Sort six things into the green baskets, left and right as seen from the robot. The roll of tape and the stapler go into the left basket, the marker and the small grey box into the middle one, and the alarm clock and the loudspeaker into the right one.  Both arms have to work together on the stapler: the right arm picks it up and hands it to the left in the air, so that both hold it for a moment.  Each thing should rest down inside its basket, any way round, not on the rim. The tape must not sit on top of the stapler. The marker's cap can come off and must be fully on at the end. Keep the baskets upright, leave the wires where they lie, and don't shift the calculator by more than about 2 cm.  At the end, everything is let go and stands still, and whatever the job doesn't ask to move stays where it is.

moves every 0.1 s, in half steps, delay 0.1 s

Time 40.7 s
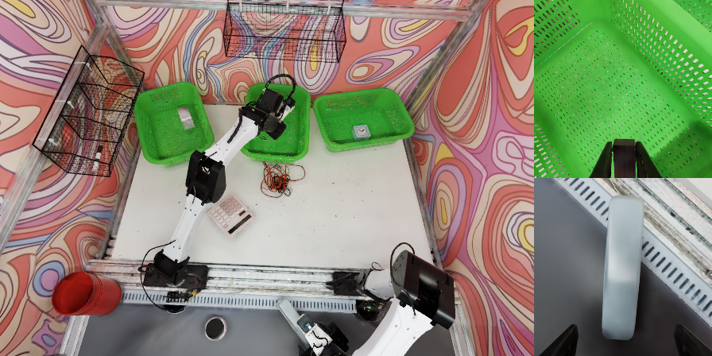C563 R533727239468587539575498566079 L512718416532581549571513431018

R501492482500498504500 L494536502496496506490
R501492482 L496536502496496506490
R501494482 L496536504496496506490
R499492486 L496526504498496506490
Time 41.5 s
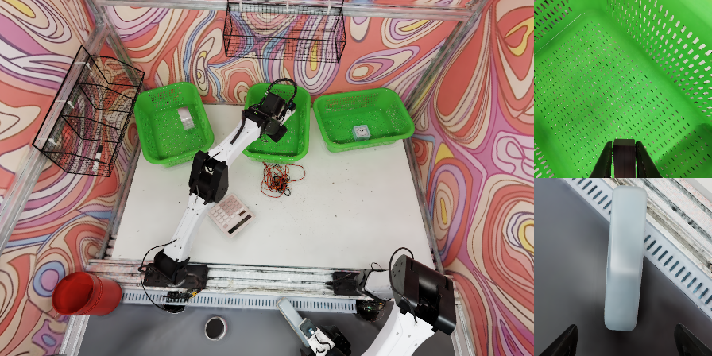C563 R534727237468586540575498566079 L513723416530583547571514431018

R496492492 L492514498
R496492494 L492514498
R498496496 L494512498
L496510496
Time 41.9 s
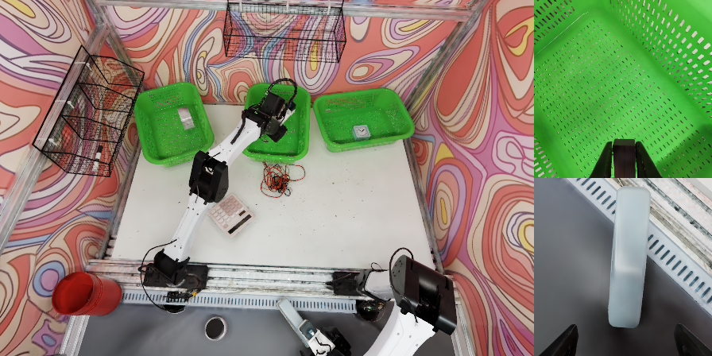C563 R534726236467586539575499566079 L512723417529583548571515432018

L498506498
L498500498
hold
hold
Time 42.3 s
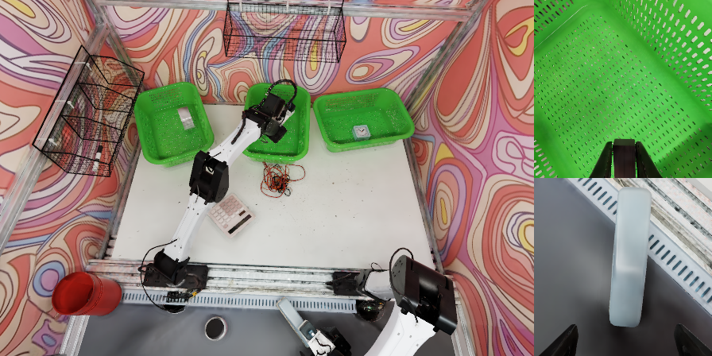C563 R534726236467586539575499566079 L512724416528584547572515432018

hold
R498524504500508500500 L504516504498500500490
R496544506500512500500 L506532506
R494556506500516500500 L508542508496500502490
R496546506498514500500 L506536506
R494540510496510500500 L506524506
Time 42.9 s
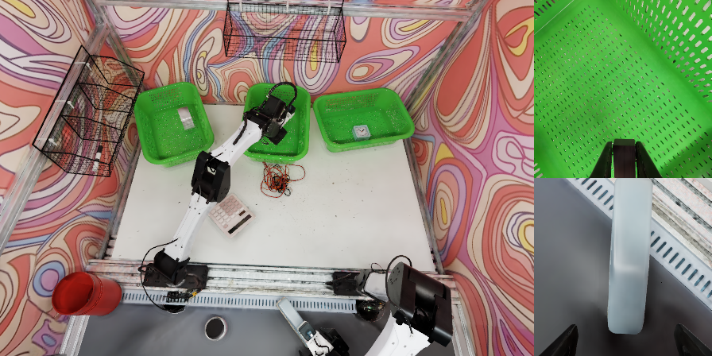C563 R534731236468585542577497564080 L512729417527585546572514432018

R494536510494508500500 L504512504
R497538512496506500500 L504506504
R496536510 L504510504
R496532510 L504514504
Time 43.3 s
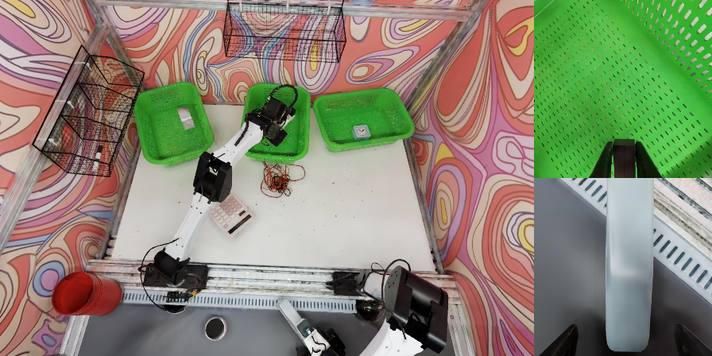C563 R533735237469585542579498561080 L513732417526585545572514432018

R496530510 L502518502
R497530512 L502520504
R499530512 L502522504
R498526510 L504514506
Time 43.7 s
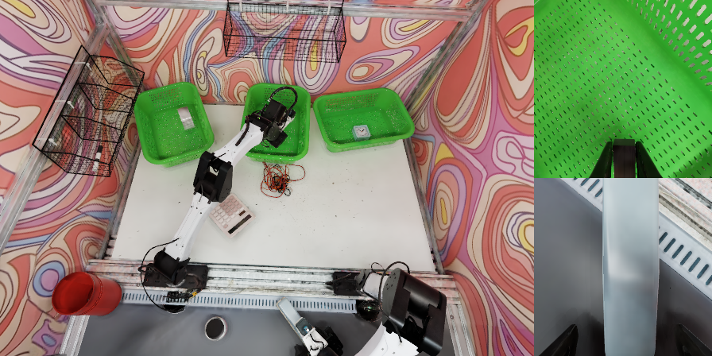C563 R532738238469585542580499560080 L513734417526586545572514432018

R500520508 L502512504
R500514508 L502508504
R502512510 L502506502
R503512512 L502502504
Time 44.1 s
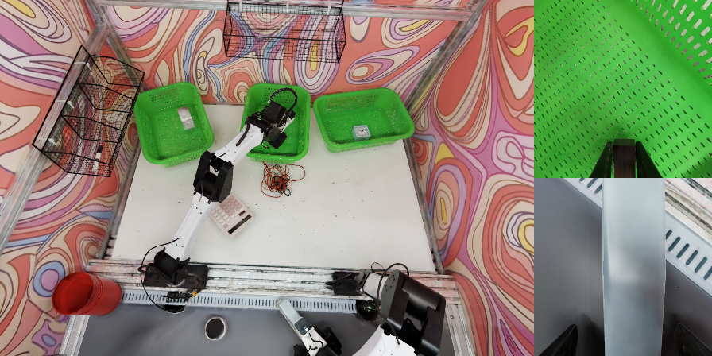C563 R531739238469586541580500560080 L513736417526585545572514432018

R503512512 L502500504
R502508508
R502504502
hold
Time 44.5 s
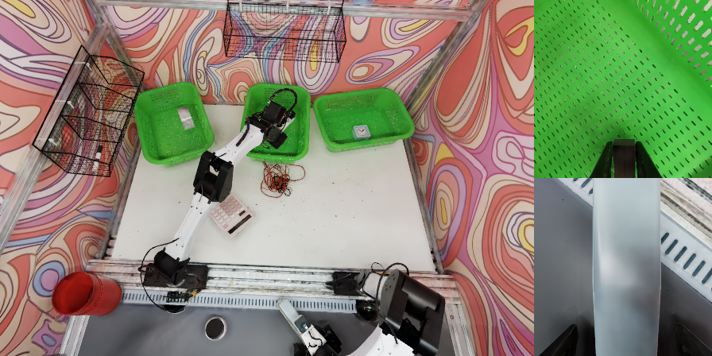C563 R532740239469586542580499560080 L513736417527585545572514432018

hold
hold
hold
R502500500500500498460
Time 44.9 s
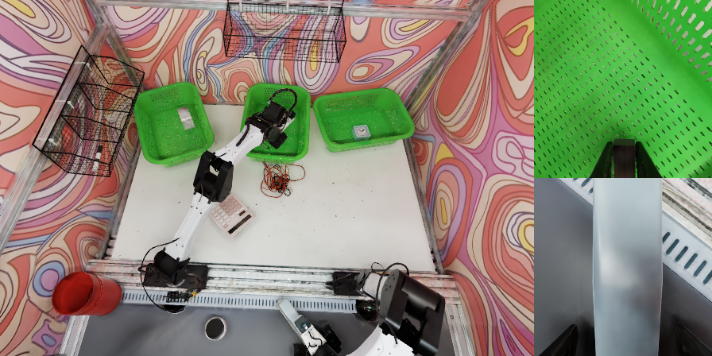C563 R532741239469586542580499560080 L513736417527585546572514432018

R502500500500500498460
R502500500500500498460
R502500500500500500460
R502500500500500500465
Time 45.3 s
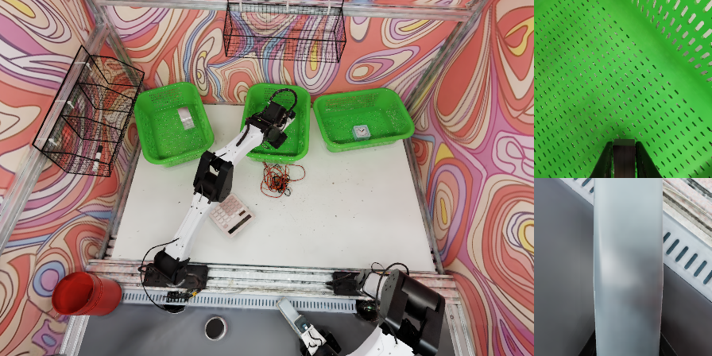C563 R532741239469586542580499561037 L513736417527585546572514432018

R502500500500500500465
R502500500500500500465
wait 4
R500470502
R500442502
R497420514500496498490
R487402521500490502490
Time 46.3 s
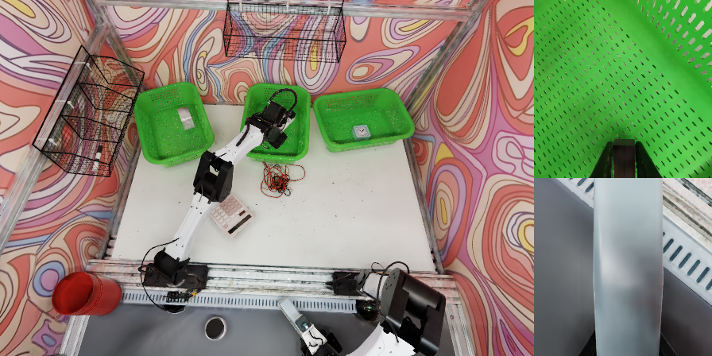C563 R533739239471586542580497560036 L513736417527585546572514432018

R476404541502482506490
R473414561506474506490
R471428575510466506490
R470440587512462505490
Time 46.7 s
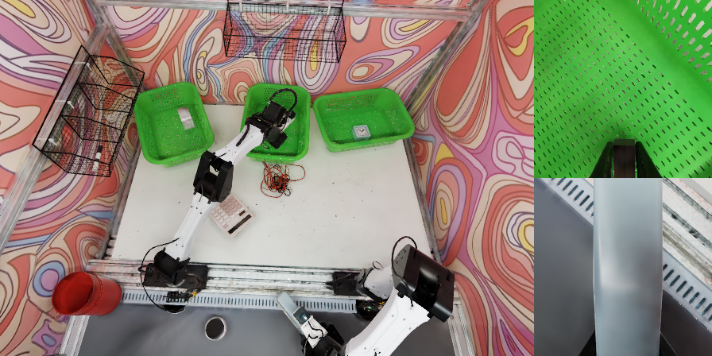C563 R531727244469588535576501565036 L513736417527585546572514432018

R466450590514458507490
R460452586512456509490
R456454580511452512490
R451454574509452514490
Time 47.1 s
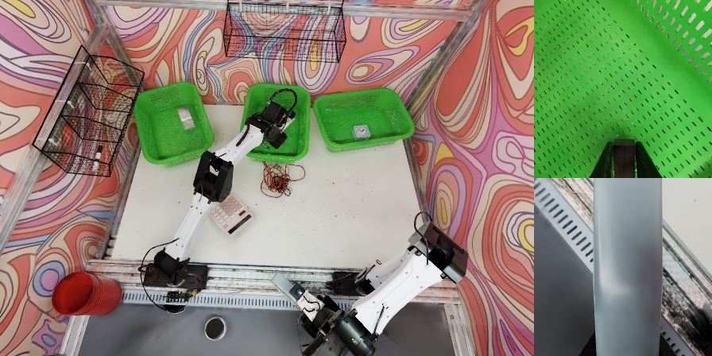C563 R530722260467589533566497575036 L513736417527585546572514432018

R449456568505450514490
R449458562503448514490
R447460561503446514490
R445458557501444516490
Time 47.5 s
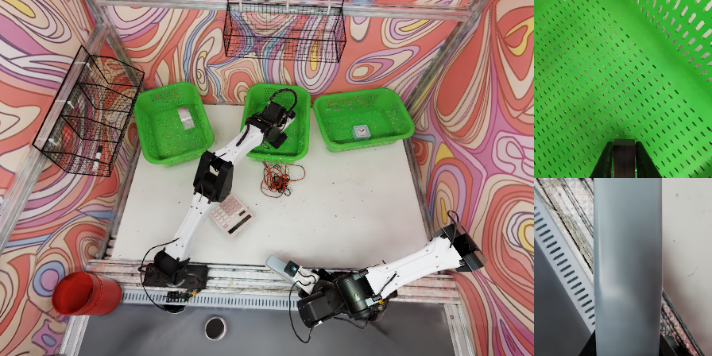C563 R528720275464589528554495584036 L513736417527585546572514432018

R441456557501442518490
R437452557499442522490
R433448559501440526490
R429442561501438528490
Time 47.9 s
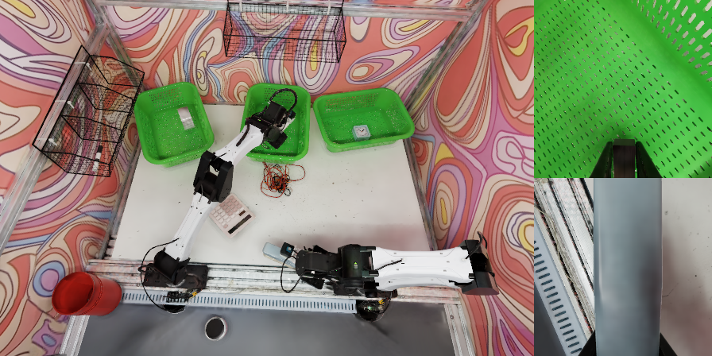C563 R528719288465592519540496592036 L513736417527585546572514432018

R425436566503438532490
R417424572506438536490
R415418576508438540490
R418420582510438540490
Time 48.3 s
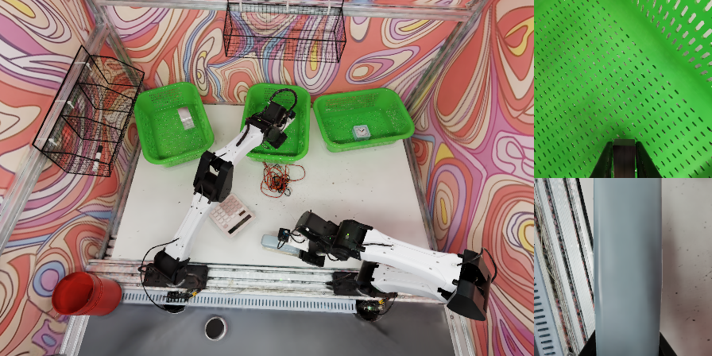C563 R528719299465593507523502597036 L513736417527585546572514432018

R428426583510438538490
R436430583510440536490
R444434583508440534490
R448436583507442532490
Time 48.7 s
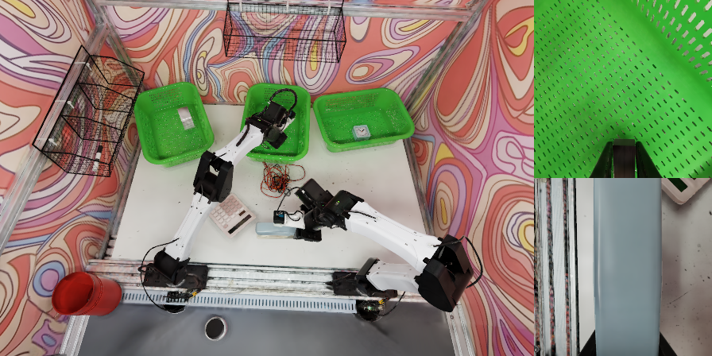C563 R524716313461592497502504600036 L513736417527585546572514432018

R451440576507446532490
R456444550507456530490
R460448538505462528490
R463450532503468528490
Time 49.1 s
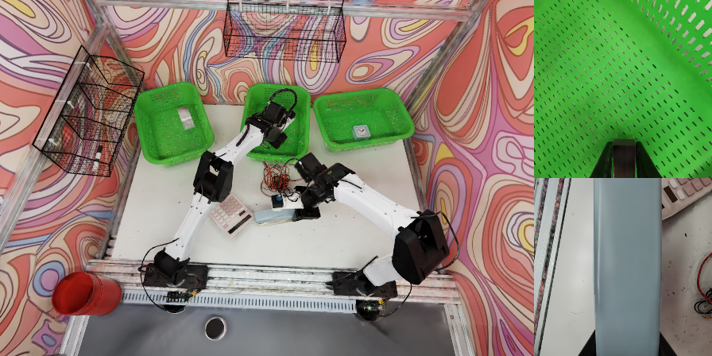C563 R522714325460591490483504599036 L513736417527585546572514432018

R462452536501472526490
R464454534503476526490
R465454530503480526490
R465456522501482526490
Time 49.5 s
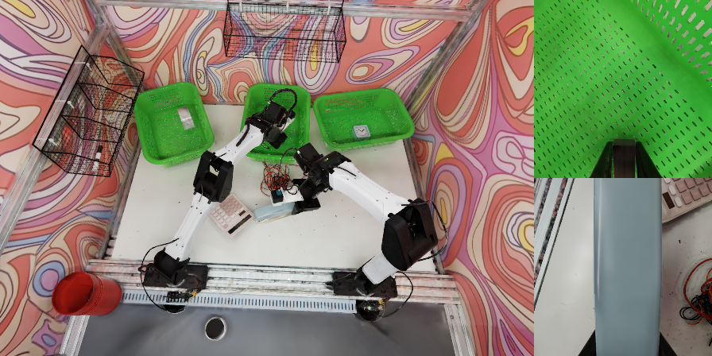C563 R522713330460591485473504596036 L513736417527585546572514432018

R465456520501484526490
R465458520501486524490
R465458522501486524490
R465458520499488524490
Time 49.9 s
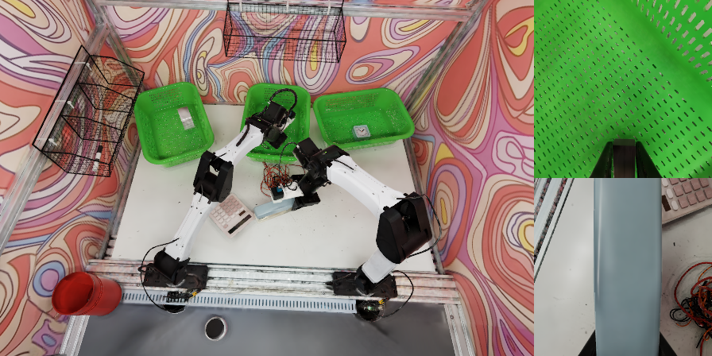C563 R521712334461590483467503594036 L513736417527585546572514432018

R467460514499490524490
R468460507499494524490
R468460503499496524490
R466460504499496524490
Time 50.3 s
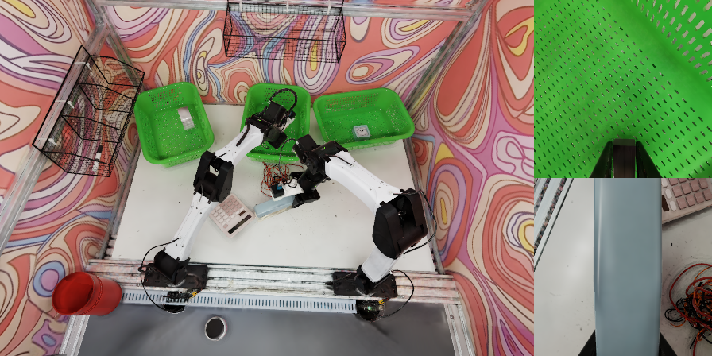C563 R521712335461590482464503593036 L513736417527585546572514432018

R466460506501496524490
R466460506501498524490
R468466505499498522490
R474474501499498518490
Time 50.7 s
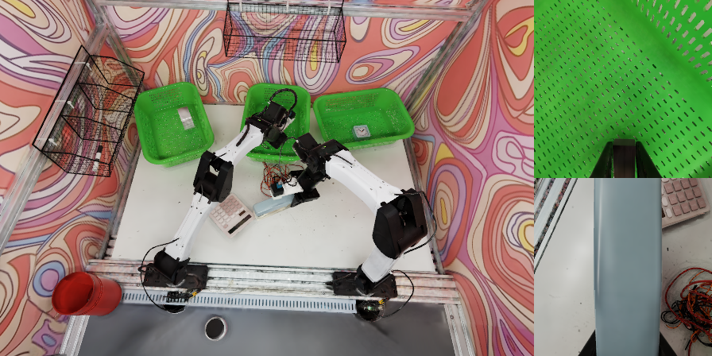C563 R520710336458589482463502593036 L513736417527585546572514432018

R482482499499498514490
R488490497498498508490
R494496496
hold
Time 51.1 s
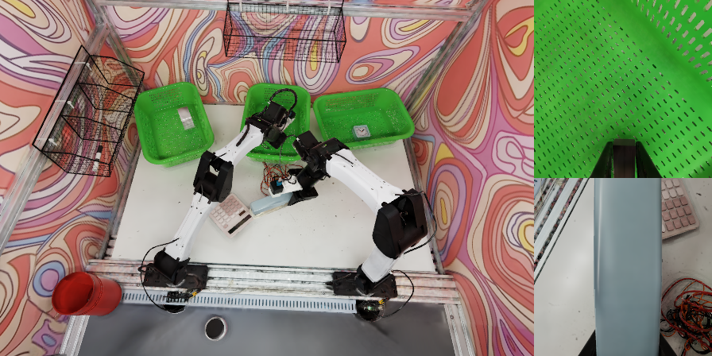C563 R517707336453586480462501593036 L513736417527585546572514432018

hold
hold
hold
L500500500498500500540
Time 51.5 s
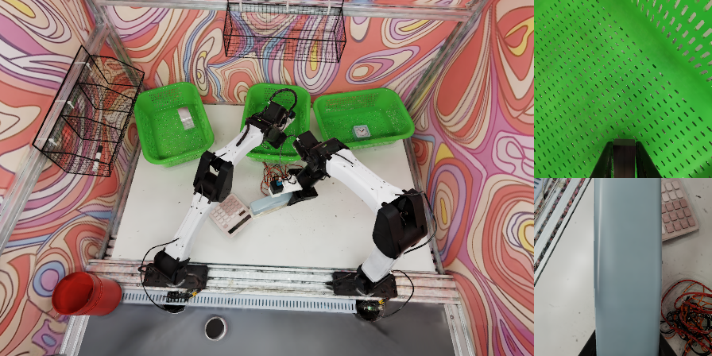C563 R517707335452586480462501593036 L513736417527585546572514432018

L500500500498500500540
L500498502500500500540
L502498504500500500525
L502500504500500500519
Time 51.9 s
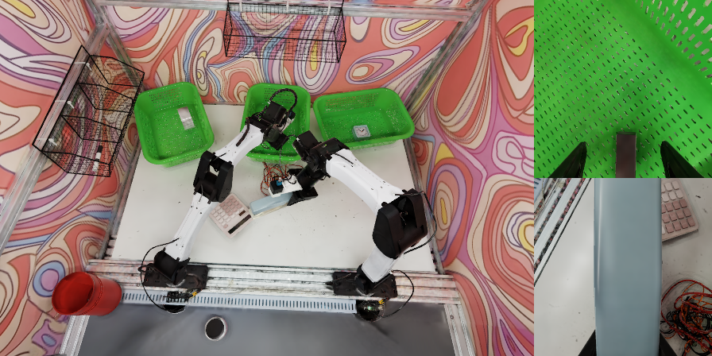C563 R517707335452586480462501593036 L513736417526585545572514432066

L502500504500500500508
L500514500
L498522496
L498522496
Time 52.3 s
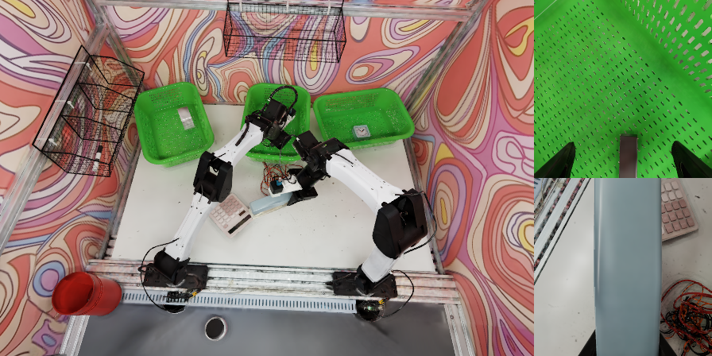C563 R517707336452586480462500593036 L513733418527584546572514432079

L496492494498500502500
L492458492
L489412488504500496500
L489368488510502492500
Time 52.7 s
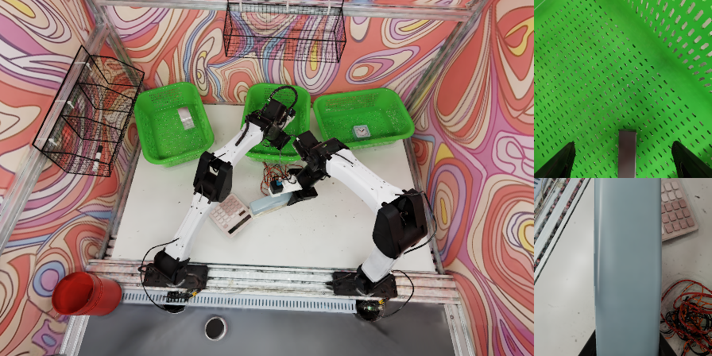C563 R517707336452586480462500593036 L513733417526585545572514432079

L485344481511504487500
L483330477515504485500
L474360457509508486500
L463402444504510490500
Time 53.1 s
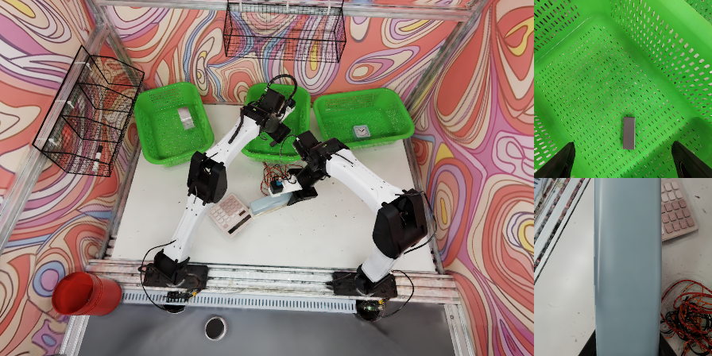C563 R517707336452586480462500593036 L511715414530582548572514432079

L457434436500512492500
L457444440504512490500
L459440440507512488500
L461430440511514485500
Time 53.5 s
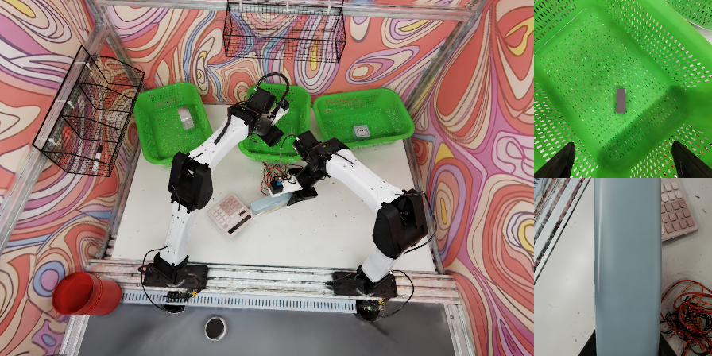C563 R517707336452586480462500593036 L504708402532584543569510428079

L465422440515514483500
L467424439515516483500
L467432437515516483500
L467440435513516485500
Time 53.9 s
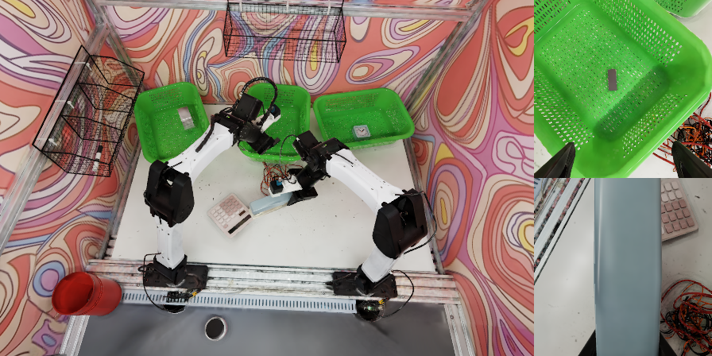C563 R517707336452586480462500593036 L498701391538582542565509424079

L469448429511516485500
L471450427511516485500
L474452423511516485500
L476456423509518486500
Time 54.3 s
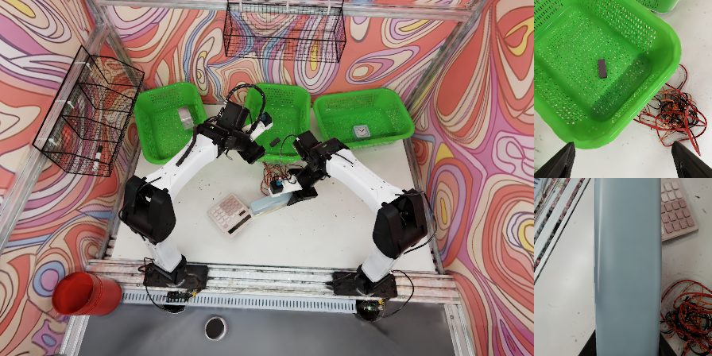C563 R517707336452586480462500593036 L492696379544580541560508421079

L478458421509518486500
L480462419507516486500
L480468413505516486500
L482470409505516486500
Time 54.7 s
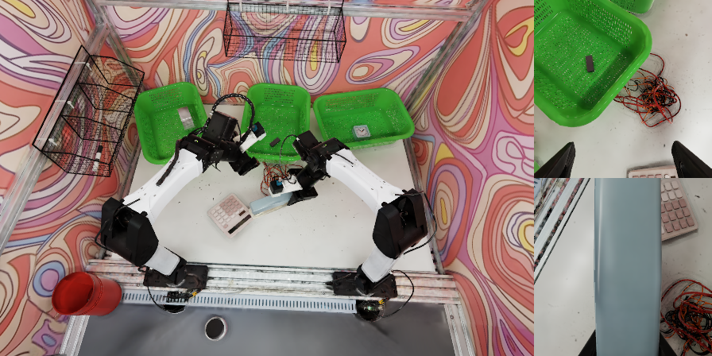C563 R517707336452586480462500593036 L488691366551576540555507417079

L482474409503518486500
L484480405501518488500
L488484404499518488500
L489490400497518488500
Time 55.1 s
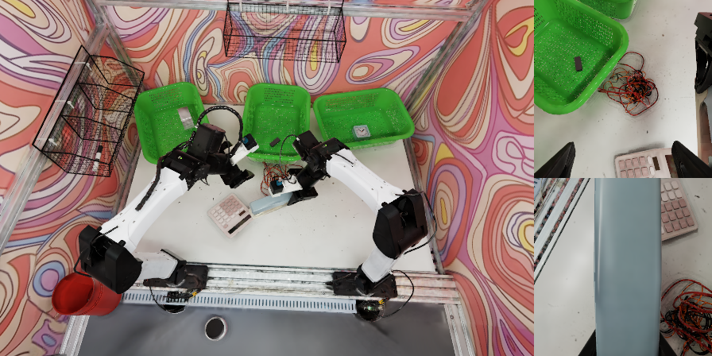C563 R517707336452586480462500593036 L485686354557572539551506414079

L491492398497518488500
L497500396497518488500
L501508396495516488500
L509526401492514490500
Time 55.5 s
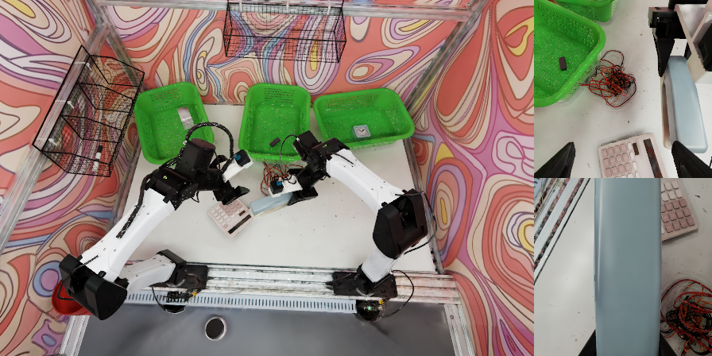C563 R517707336453586480462500593036 L483684339563569535544505411079

L516538409488510493500
L525548433488506495500
L532550456492502494500
L523532485498496494500
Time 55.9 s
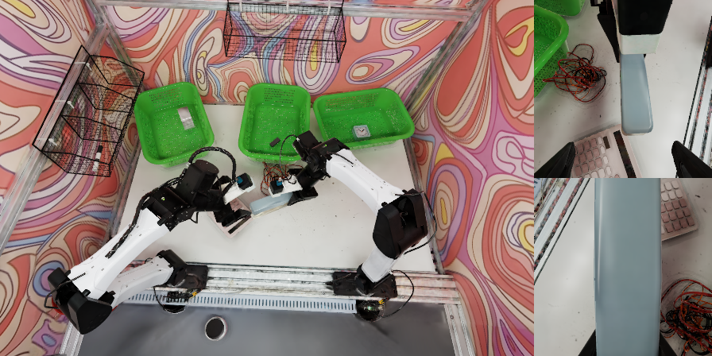C563 R517707336453586480462500593036 L486691325567570526536500407079

L526522505502494492500
L529516519504492492500
L531520521504494492500
L529522517504496494500
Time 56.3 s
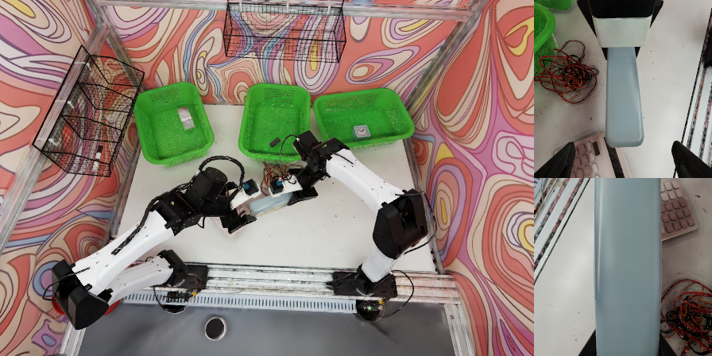C563 R517707336453586480462500593036 L490695324567570525537498407079

L523516515504496494500
L521510513506496492500
L519510511504496492500
L516512509504498494500
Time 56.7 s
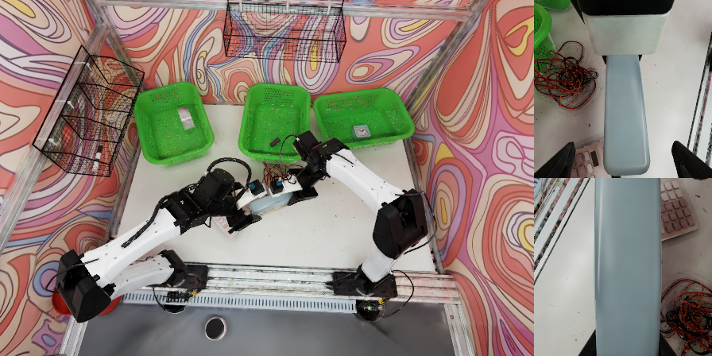C563 R517707336453586480462500593036 L493698325567570526537498407079

L516512509502498494500
L514512509502498494500
L510508506
L506504504
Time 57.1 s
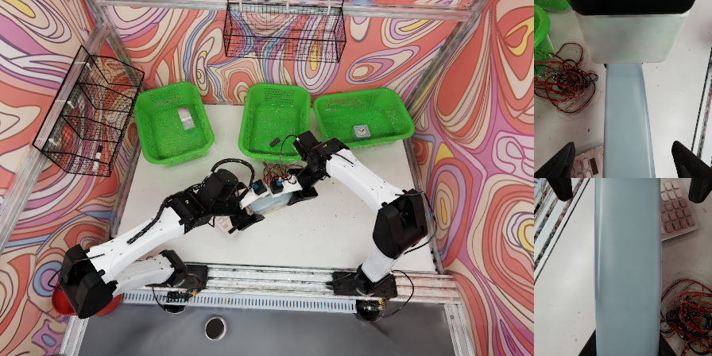C563 R517707336453586480462500593036 L495700326567570526537498407079

L504502502
hold
hold
L502504500
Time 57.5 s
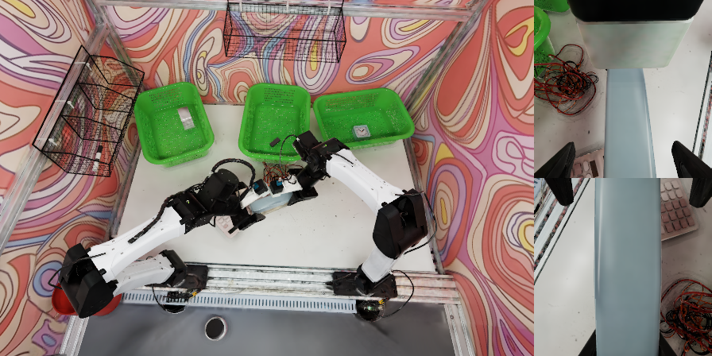C563 R517707336453586480462500593036 L495700327568569526538499407079

hold
hold
L500494502
L500494500
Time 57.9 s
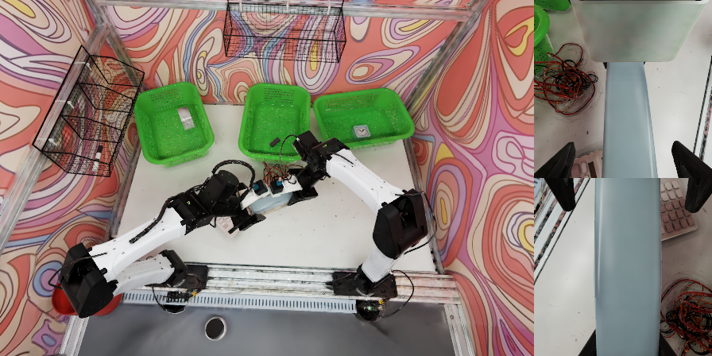C563 R517707336453586480462500593036 L496701327568568526538498408079

L498496500
hold
hold
hold
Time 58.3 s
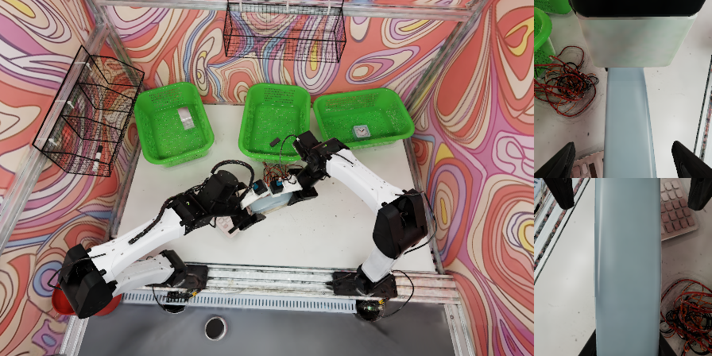C563 R517707336453586480462500593036 L496701327569568527538498408079

hold
L500502498500500502460
L500502498500500502460
L500502498500500502460
L500500498500500502460
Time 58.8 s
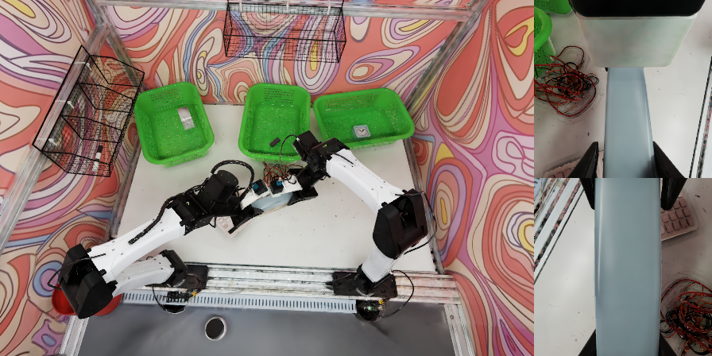C563 R517707336452586481462500593036 L496701327568568527538498408037

L498500500500500502466
L498502500500500502466
L498500500500500500466
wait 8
R500500500500500500540
R500500500500500500540
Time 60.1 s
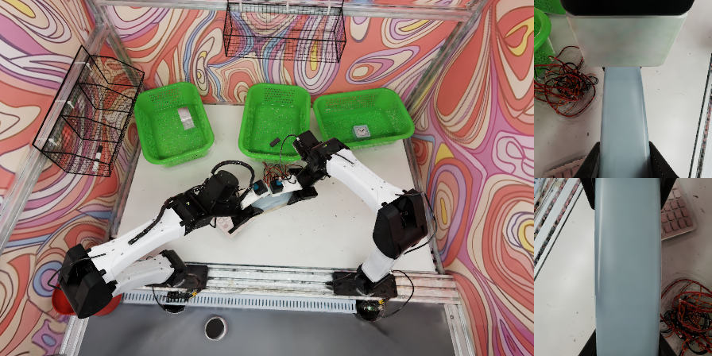C563 R517707336452586481462500593038 L496701327568568527538498408035

R500500500500500500540
R502504502498500498517 L510484506504500494490
R502508502498502498513 L517472513508500490490
R502508502498500498506 L517472513510500490490
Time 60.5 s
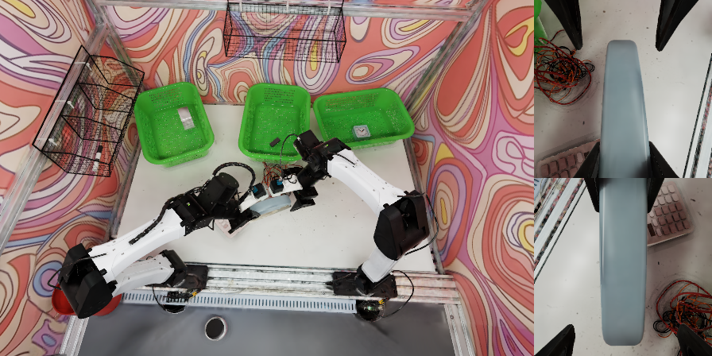C563 R517706336451585481462498593087 L493704325565572524539497408035

R500508500 L517472513510500490490
R500508500 L515474511508500492490
R500508500 L510480510506500494490
R523508511 L478484497
